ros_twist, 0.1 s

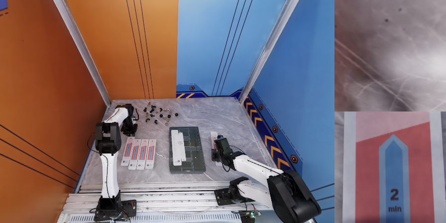R 233 -293 12, 52 -12 -85, -20 -98 2, 49. L 429 258 21, -11 2 -99, -13 -99 0, 27. Camera -123 35 847, 67 -4 -74, -10 -99 -3

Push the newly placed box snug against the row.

right_twist: {linear: {x: 0.007, y: -0.001, z: -0.003}, angular: {x: 0.01, y: -0.05, z: -0.02}}
right_gripper: {position: 0.049}
left_twist: {linear: {x: -0.031, y: 0.003, z: 0.000}, angular: {x: 0.00, y: -0.02, z: 0.00}}
left_gripper: {position: 0.026}
